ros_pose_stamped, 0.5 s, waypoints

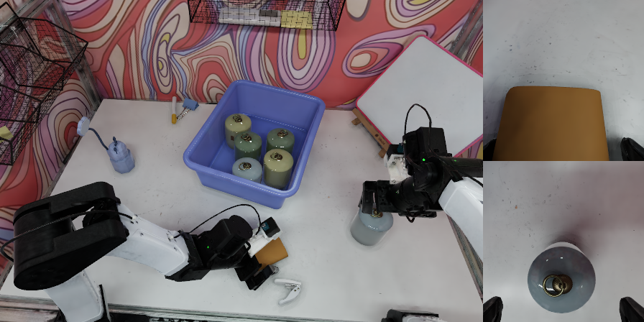R 264 -304 140, 36 0 -93, -1 -100 0, 93. L 191 -40 13, 37 -65 -66, -87 -49 0, 93. Camera -123 -3 736, 64 4 -77, 6 -100 0
right_pose: {position: {x: 0.2642, y: -0.3035, z: 0.1402}, orientation: {x: -0.983, y: 0.003, z: -0.183, w: 0.000}}
right_gripper: {position: 0.0931}
left_pose: {position: {x: 0.1909, y: -0.0401, z: 0.0134}, orientation: {x: 0.787, y: -0.459, z: 0.356, w: 0.208}}
left_gripper: {position: 0.0933}

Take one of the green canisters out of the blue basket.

right_pose: {position: {x: 0.2636, y: -0.3035, z: 0.1410}, orientation: {x: -0.983, y: 0.002, z: -0.183, w: 0.000}}
right_gripper: {position: 0.0936}
left_pose: {position: {x: 0.1909, y: -0.0401, z: 0.1134}, orientation: {x: 0.791, y: -0.460, z: 0.346, w: 0.207}}
left_gripper: {position: 0.0932}
